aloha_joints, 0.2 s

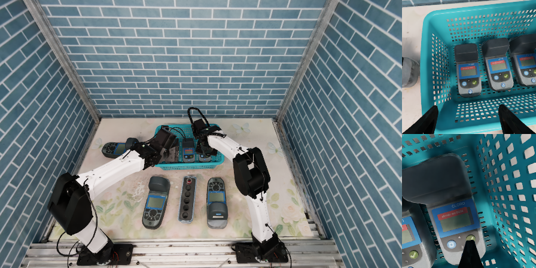R joints 29 123 101 -53 12 41, 436 -105 68, 32 -6 -94, -23 -97 -2, 0. L joints -37 97 76 -34 -20 -26, 380 84 161, 64 -6 -77, -9 -100 0, 75. Camera -131 -52 890, 64 -2 -76, -2 -100 1
[-0.654, 1.685, 1.330, -0.597, -0.346, -0.452, 0.80, 0.502, 2.155, 1.770, -0.919, 0.215, 0.709, 0.00]

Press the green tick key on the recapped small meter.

[-0.654, 1.685, 1.330, -0.597, -0.346, -0.452, 0.80, 0.500, 2.190, 1.775, -0.915, 0.209, 0.708, 0.00]
